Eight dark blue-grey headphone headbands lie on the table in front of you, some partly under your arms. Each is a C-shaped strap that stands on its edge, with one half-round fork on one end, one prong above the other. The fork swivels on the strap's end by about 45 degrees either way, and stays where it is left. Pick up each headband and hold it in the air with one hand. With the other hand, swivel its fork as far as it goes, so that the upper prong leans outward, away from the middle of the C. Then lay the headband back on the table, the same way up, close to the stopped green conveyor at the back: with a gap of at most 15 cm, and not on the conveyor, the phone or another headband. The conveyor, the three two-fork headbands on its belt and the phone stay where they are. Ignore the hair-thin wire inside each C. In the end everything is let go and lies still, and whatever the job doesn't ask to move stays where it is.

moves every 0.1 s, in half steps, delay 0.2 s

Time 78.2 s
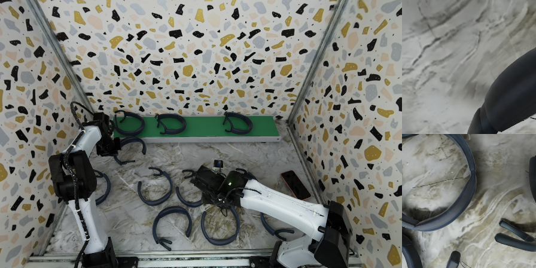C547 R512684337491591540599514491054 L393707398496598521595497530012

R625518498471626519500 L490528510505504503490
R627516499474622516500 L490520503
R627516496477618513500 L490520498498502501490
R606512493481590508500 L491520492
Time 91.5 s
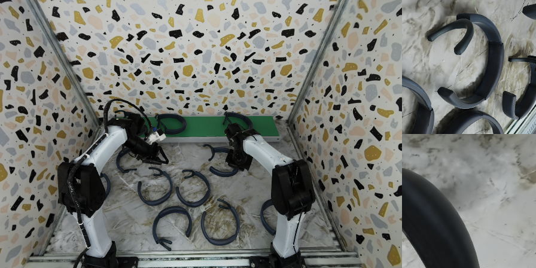C547 R541701379504599513591502459020 L458680370564576495571438466043

R543542589506492498490 L347528447578562542500
R520546543503492497490 L345526444569562549500
R509544524502494499490 L344526440562560553500
R500528516 L343526438547552554500
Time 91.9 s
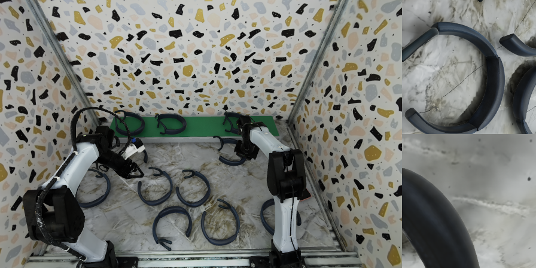C547 R552709396505599515591502458020 L433683360553584513567469432053

R500522510 L343530435536544553500
R501516507 L348528436524530548500
R499512506 L356528435516518541500
R500510503 L390522448509510529500
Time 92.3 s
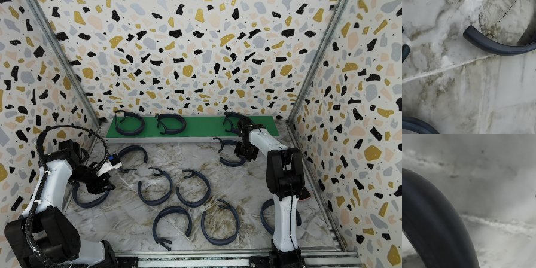C547 R552712398505599516591502460020 L407686350534590527558503419053

R500510503 L423516463504504520500
R501510502 L463510481500506510500
R500508503 L487508490499506506500
R498506501 L498508494
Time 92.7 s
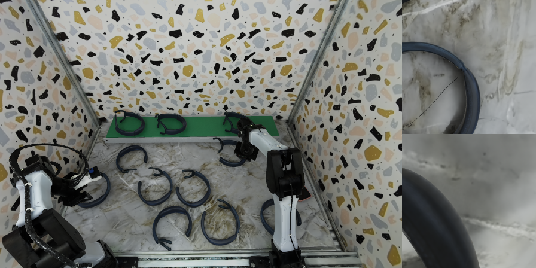C547 R552713398505599516592502460020 L388689342521592532557516419053

L500508497
L502508496
L502506496
L502506496
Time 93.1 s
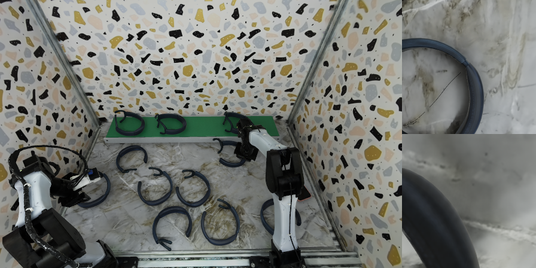C547 R552714398505599516592502461020 L387689342520593532554517418053

hold
hold
hold
hold
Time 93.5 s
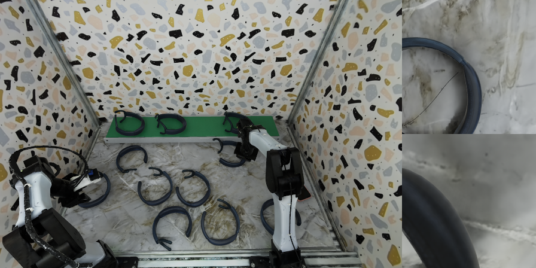C547 R552714398505599516592502461020 L387689341520593532554517417053

hold
R503508500 L493522501499498498500
R504518502500502500490 L485542504499496498500
R506526501 L475592508499492498500
R504532499 L463630515500492500500
R504528499 L475636526501500502500
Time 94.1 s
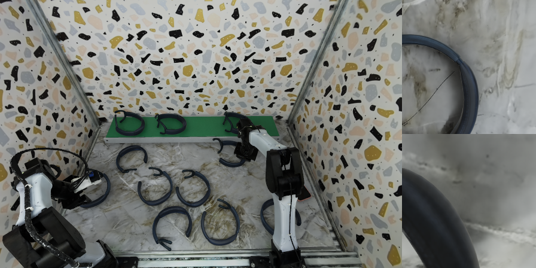C547 R552714399505599516592502461020 L387694341520593531555515418053

R504522502 L485618541507508505500
R504512502501502502521 L490578547510510510500
R504508502500502500521 L493556545512510511500
R504502499500502500518 L492532535509508508500
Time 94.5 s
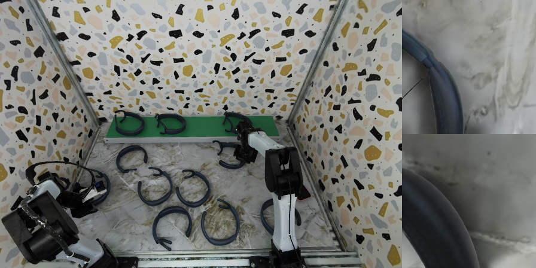C547 R552718398505599516592502461021 L386715341524593526557508418053

R505498496 L493520524507504505500
R505484493 L497512515505504503460
R504472489 L502510512503502500460
R500426482498502501500 L504510507500502500465
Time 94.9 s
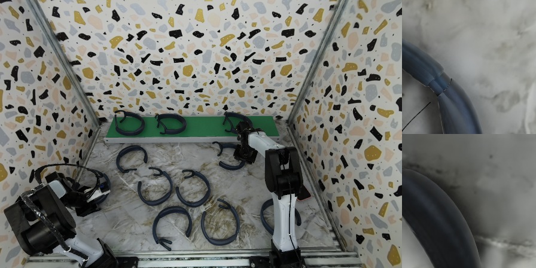C547 R552718399505599516592502461040 L385720345521593529554514417044

R494378477501500504500 L508510501497502497481
R446362456505490509500 L508510501497502497481
R401362431506478513500 L508510501497502497481
R365384406501468517500 L508508501
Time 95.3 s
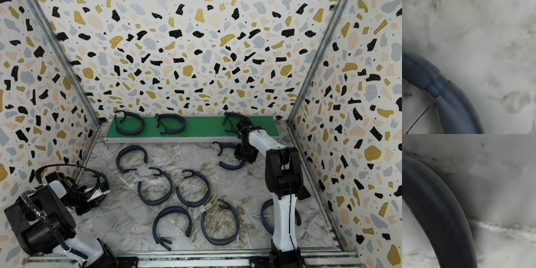C547 R552713397505599514592501461040 L384720346520593531553516417020

R349408396495466519500 L508508501
R358424397492468522500 L507494499
R369424401491472523500 L509480498
R370416405491472523500 L509432498497504500490
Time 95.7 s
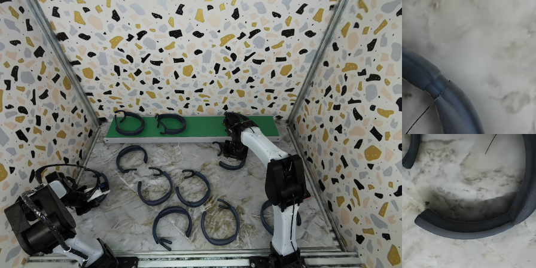C547 R532696386496598517597508478040 L384721346520593531553516417020

R364406407492470525500 L506384498494506502490
R363408406491468523500 L524346498495518509490
R367418402485468520500 L549334490492528512490
R374430404483470514500 L610382466483552511490
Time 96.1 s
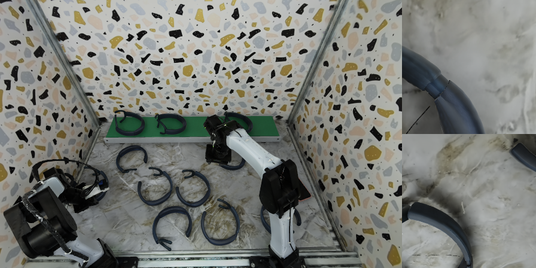C547 R510687374484598512599517496040 L385712346520594529551515415020

R380446408482470510500 L651428450476570512490
R411468420481478502500 L672462444476588515490
R441480435484484500500 L670468448480598519490
R477490457487492497500 L662470457486604524490
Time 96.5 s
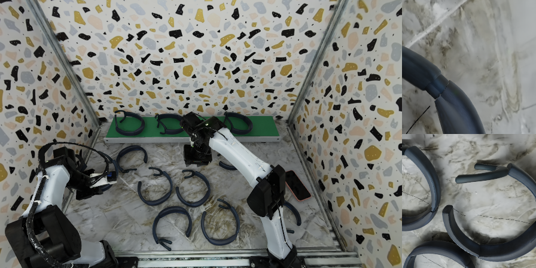C547 R487674363473596507595526515040 L402694346519596520522516404020

R496496473490498498500 L658468465492606525490
R502498483492500499500 L651474476499600521490
R499498486494500499500 L644488480501592520490
R495498488 L589514486501558514490
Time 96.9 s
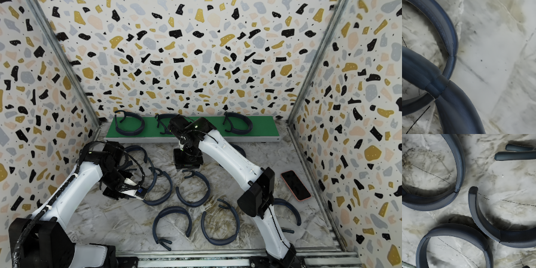C547 R481673357473596502594526520040 L432691340515599502461508408020

R494498489 L540530493503530510490
R496498493 L502522506505508503490
R498498491 L496512508505502503490
R498498491 L500498510506502501490
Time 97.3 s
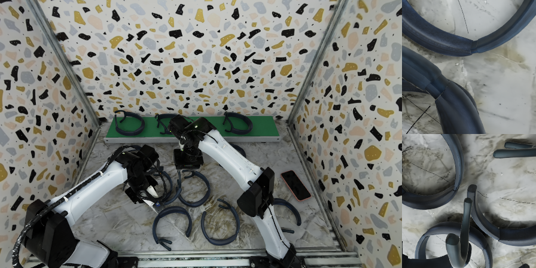C547 R481673356474597501595525520040 L448694336508600497433503426020

R498496491 L501496507
R498498491 L501496504
R498496494 L501496504
R496498495 L500496503
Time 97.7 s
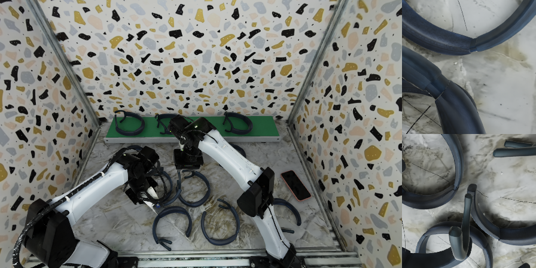C547 R481673356474597501595525520040 L448695337507600498432504426020

R497498497 L500496503
L501496502
L501496502
L501496502
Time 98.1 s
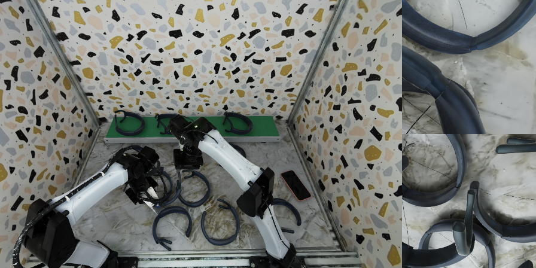C547 R481672355473596500595526519040 L448695337507600498432504427020

L500496503
L501496502
L501496502
L501496502
L501496502
L501496502
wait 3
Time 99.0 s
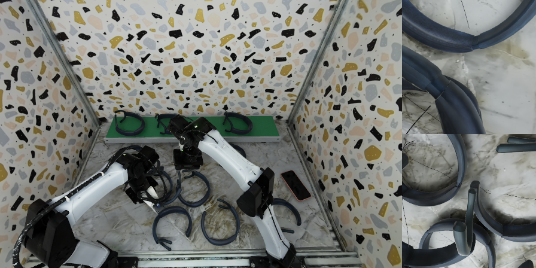C547 R481672355473596500595526519040 L448694337507600499432504427020

hold
R491518502503496500500
R483532504506494501500 L500500497
R475556508507492499500
R469560513513492500500
R470548514514492504500
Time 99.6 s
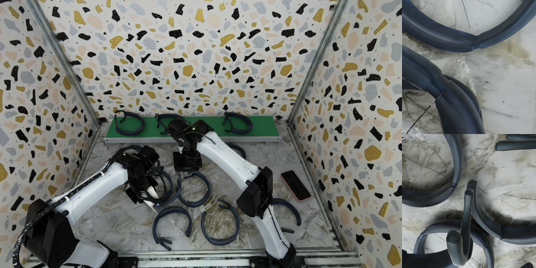C547 R480678355476597497595524519040 L448694337507600499432504427020

R474534516515494506500
R481512518514496507500
R488498517514496507500
R493486514512498508461
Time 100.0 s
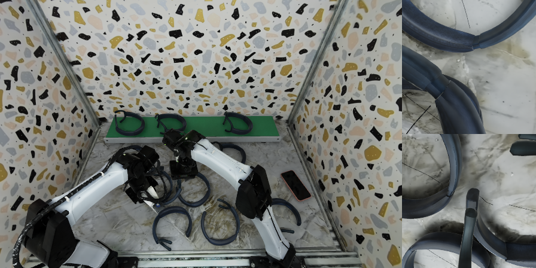C547 R477689354478597496595523522040 L448694337507600499432504427020

R498482510511498507461
R499476506512496508482
R501472504512496511493
R501470504512494518493
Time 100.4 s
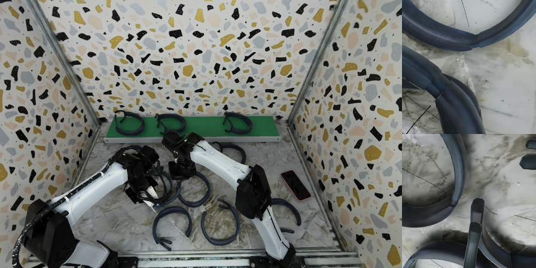C547 R475691355476597498594524523008 L448694337507600500432504427020

R499468506515490524493
R502462506524486545493 L506500501
R504458505531480563493 L505500503
R505456503538476578493 L505500503
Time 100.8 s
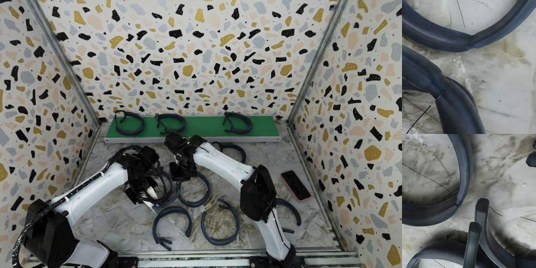C547 R475691354469595499592530525008 L447694336506600498431503427020

R502456509542474585493 L501500507
R500462510543474586493 L495502509
R504466507542474585493 L492502509
R509472505538478578493 L491502508
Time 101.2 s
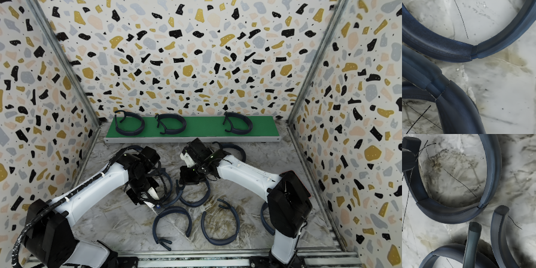C547 R478690352438578507574556536008 L449694335509600497431504428020

R515480503536480572493 L491502508
R515486503526486554493 L491502505
R515486503520490540493 L490500500
R516486507514494527493 L490500503498492501490
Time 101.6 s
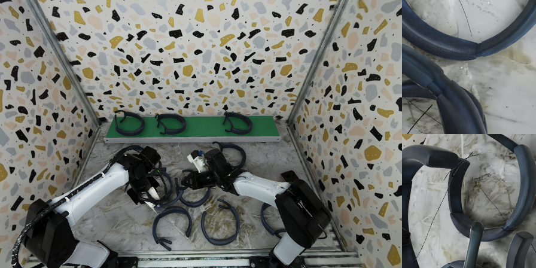C547 R480690352414549510547572551008 L450694336509600499429505429020

R518490509511494522493 L490500500498492501490
R518490509508496516540 L490500500497490500490
R519492508505498512540 L489500499496490501490
R522488505504498507529 L492500496496492501490
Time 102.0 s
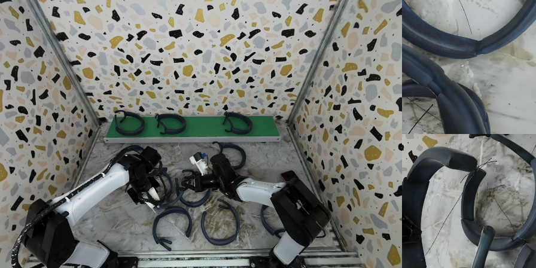C547 R480690352408538510537574557014 L449694337508600500428506431020

R514474501508498509500 L505500488
R521470501509500508500 L508500488496506498490
R531468500511502507500 L505500488496506498490
R573452497524510498500 L487498497495492497490
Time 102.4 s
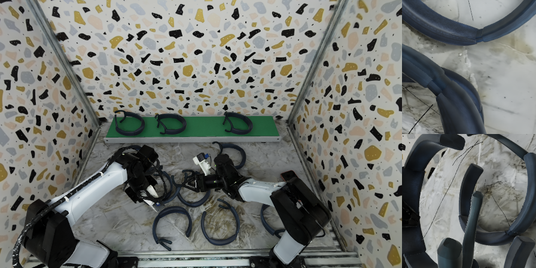C547 R483692352408537510536575555048 L447694338507600501434505425020

R610440495537518488500 L469496507495476494490
R651450492559514459500 L432492530495444488490
R670472495574508429500 L401488550494416484490
R676508490573488400506 L380484562496398480490
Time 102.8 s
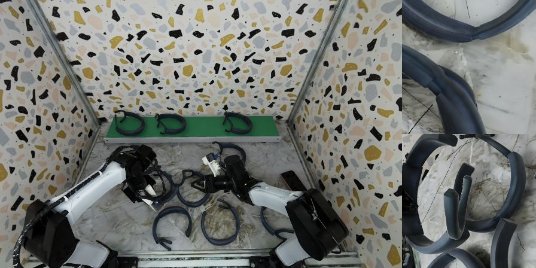C547 R494687352410539518542570558048 L444694339508600500439505421020

R675528483563474381506 L377482571497392477490
R670532479546450374500 L373484576497392474490
R666536469531434371500 L372490580496394473490
R664532463513414378500 L370494581497400471490
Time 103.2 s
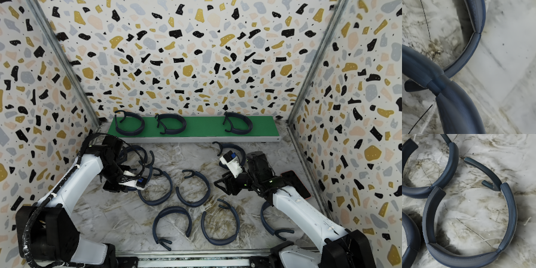C547 R519684353431563535561525576054 L422691349514599506490507401020

R663532456500402383500 L368494585500404472490
R669524454481390399500 L388536572500420472490
R671514450467384410500 L408578558501432473490
R675508449454390432500 L450608534501454479490
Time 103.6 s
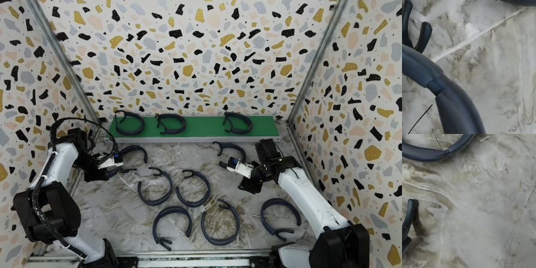C547 R542686353466591523533489594054 L398690361519597514544504410020

R677504444444398451500 L476618525503470485490
R645500443449428470500 L491596520506484492490
R607496448459454485500 L491572523510492497490
R557490453474472493500 L489546525512496498490
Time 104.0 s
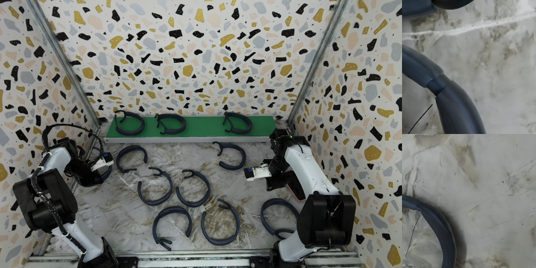C547 R568688352493600496488503599054 L389705363524596515565495424020

R526488463483484498500 L490532519510498500490
R511490470487490500500 L493524514506498498490
R508490475489496499500 L496520508
R509490477490498498500 L498518507
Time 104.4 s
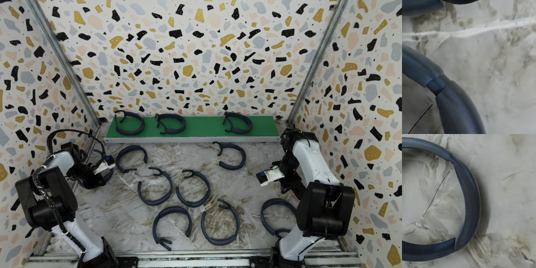C547 R577689349498599485475514596054 L388711365523596518566498425020

R508492478490498498500 L499518506
R508494481492498499500 L500518503
R504496486494500499500 L500516503
R502496493 L501514502
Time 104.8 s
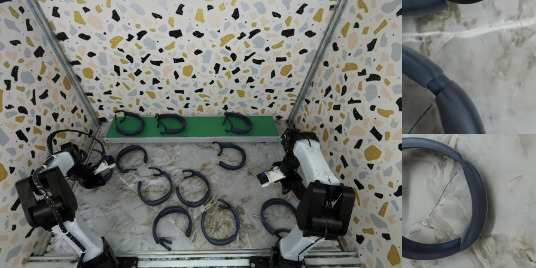C547 R578688348498598483474516595054 L388711365523595519566499425020

L503508503
L503504503
hold
hold
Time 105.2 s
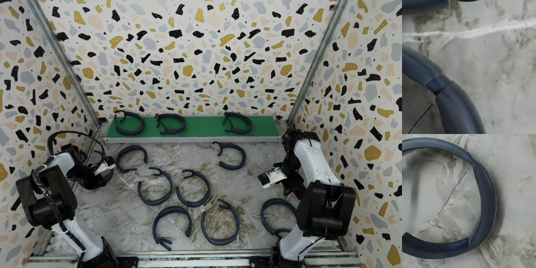C547 R578687346498598480473518595054 L387713366524595519567498426020

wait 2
R499524506 L499510498
R498546510503500500500 L496520498500498500490
R491598515 L496528498
R485642520 L496528501
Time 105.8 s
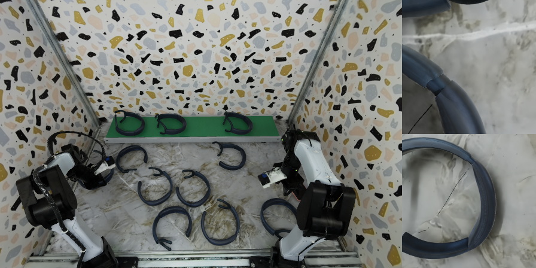C547 R578688346498598481473518595054 L388714366525595520567498426020

R486652517 L495520504
R488642517509502498500 L497512505
R492604519516502497500 L497504505504500502521
R495578519516502497500 L497502505501500502521
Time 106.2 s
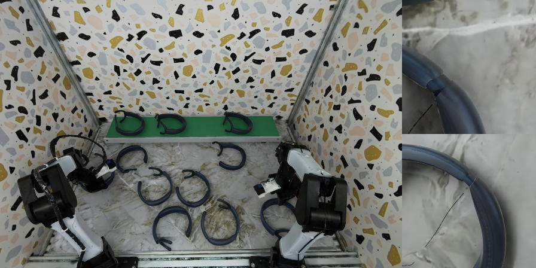C547 R577707344498597475473524593054 L388718365525595519567497426020

R495550519512500498500 L497498503501500502518
R494534515509500498500 L498492501
R494524508504500499460 L496478498
R493522501503500500460 L493466495498498501500
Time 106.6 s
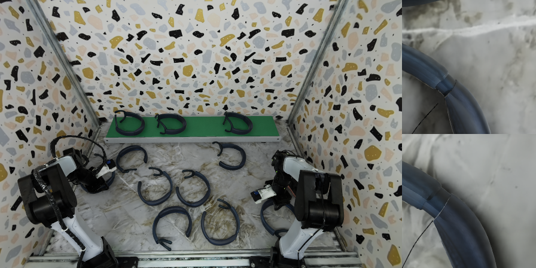C547 R577718345499598479474520594054 L388719365525595520567498426039

R492518496500500500465 L484422484498486504500
R492516494500500500480 L475380479499476506500
R492516494498500501481 L534376475498478510500
R492516494498500501481 L596394472493482514500
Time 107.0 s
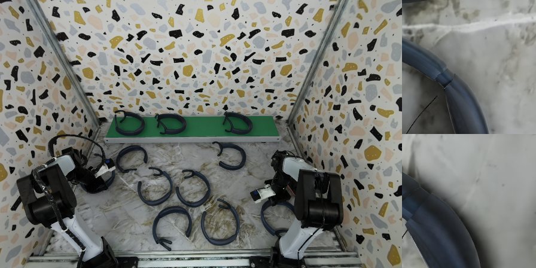C547 R577719346499598481474518595021 L387715364525595520569496428039

R492514494 L651426466487484513500
R494514492 L667448463486482511500
R494500492499502498490 L650452465492470512500
R492486491499504498490 L639450473500462513500
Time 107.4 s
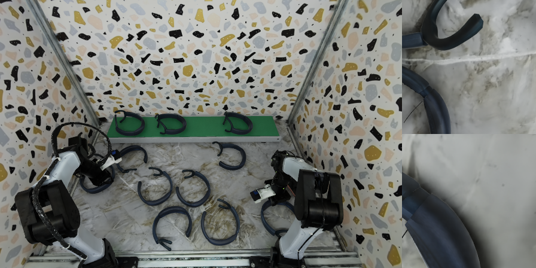C547 R577719346499598481474518595020 L403699363520595522572501430039

R492442491501528494490 L637444483509456508500
R494398492502550493490 L636440492514452504500
R492364496507584486490 L636440499517448496500
R488354495509610485490 L640434512524444491500
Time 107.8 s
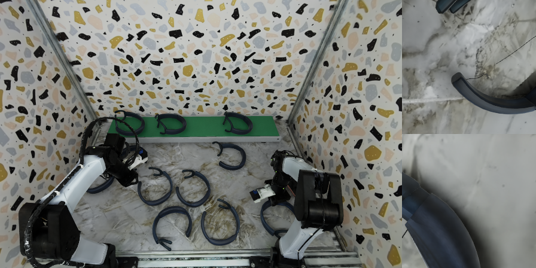C547 R577717346499598481479518596020 L431692358517596522576502435039

R456384494505622488490 L644428521527442483500
R429412499502626490490 L649428527528442477500
R404442512504624492490 L655434525524444472500
R398456522505626493490 L663434521521448469500
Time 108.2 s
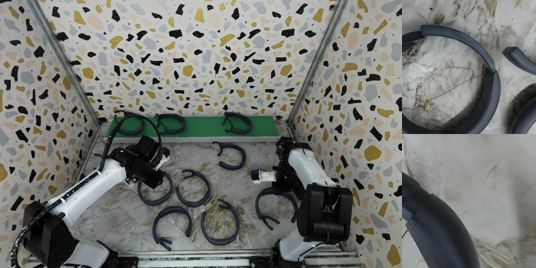C547 R575697349500599490526510596020 L458685355518594529585500447039

R395464530507628496490 L662432517520456468500
R391468538508630501490 L660428515520462468500
R385480546511624504490 L624438515518472475500
R380488550512618508490 L591448513516478482500
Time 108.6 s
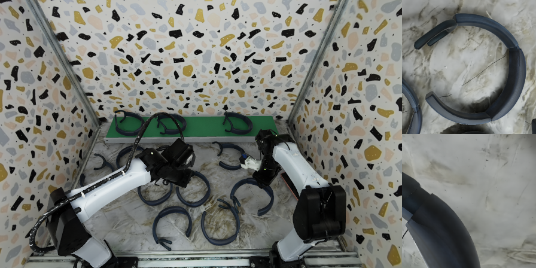C547 R559690352502600493572504569020 L486679353524590535591491460039

R416512536512592508490 L546462514514484489500
R451530525510568510490 L520468515512488493500
R478524518510544510490 L506472516512490495500
R487514516509526508490 L504472517513492497500
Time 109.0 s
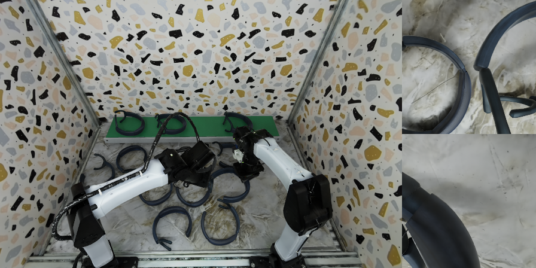C547 R543691356501600496596501529020 L501676351530588537592484464039

R487500519510514510490 L502472519513494497500
R487496519509508508490 L504472517514494499500
R489496515509506508490 L504472517514494499500
R489496512508506506490 L504472517514494499500
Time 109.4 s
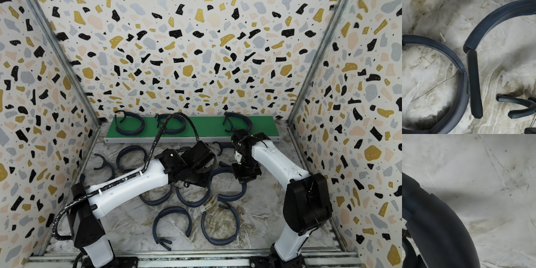C547 R542694356500600496599500517020 L501676351530588537592483466039

R490496510508504506490 L501476517512494498500
R495494507505502506490 L500486510509496498500
R497494503 L502492506
R498492501 L503494503
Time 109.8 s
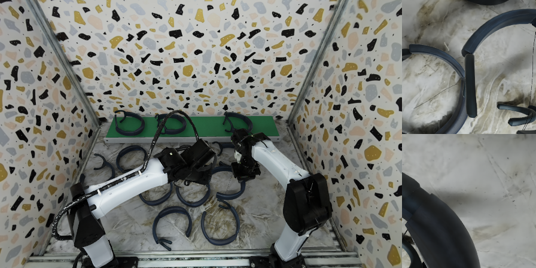C547 R541694358498600499599502515020 L501673354529586542593484467039

R500492500 L501496502
R503494500
R503496500
hold
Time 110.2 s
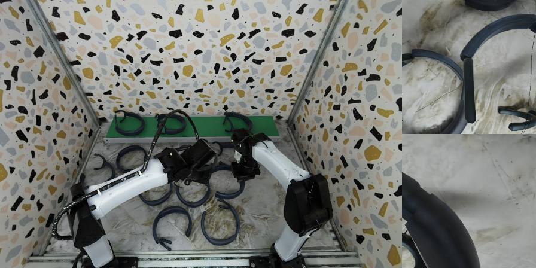C547 R541694358496600500599504514020 L501672354529585544593485468039

hold
hold
hold
hold
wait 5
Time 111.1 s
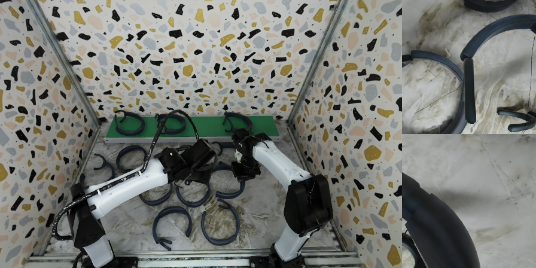C547 R541693358496600500599504514020 L501672354529585544593485468039

hold
hold
hold
hold
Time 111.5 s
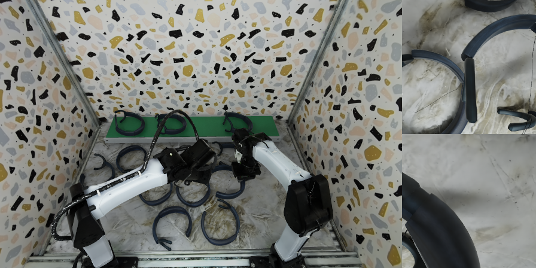C547 R541693358496600500599504514020 L501672354529585544593485468039

hold
R497500500 L508520506
L513538515497500500500
L520564530494500499500
L528584544492500499500
L527588548493498501500
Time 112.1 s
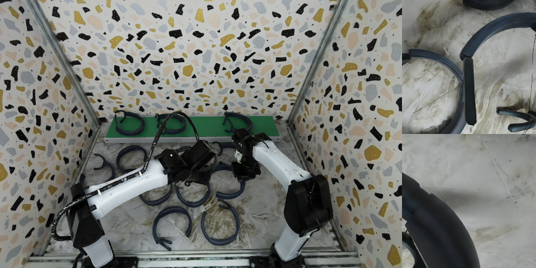C547 R541693358496600500599504514020 L502674354530585543593484467039

L524584542495498504500
L519554529
L515532521
L510524515498502501461
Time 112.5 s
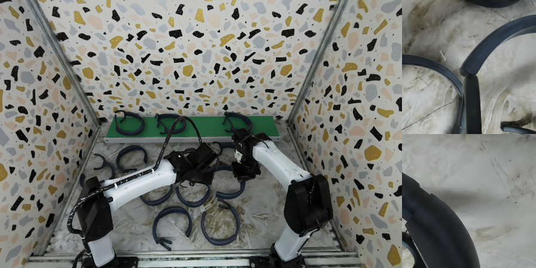C547 R541693358496600500599504514020 L505685359529586541594482469039

L505524512496502501461
L502526509493500501483
L508524506492502499492
L508524504482502491492
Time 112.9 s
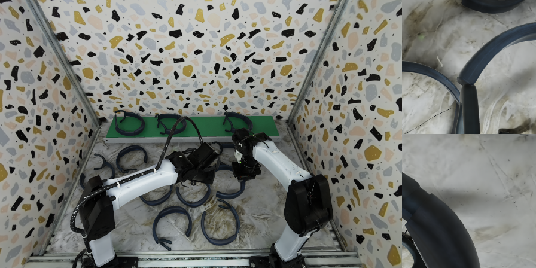C547 R541693358497600500599503514020 L505685360531586541593481470009

L510522502473500483492
L508518501452498467492
L509514498435498453492
R494500499 L507512499420496441492
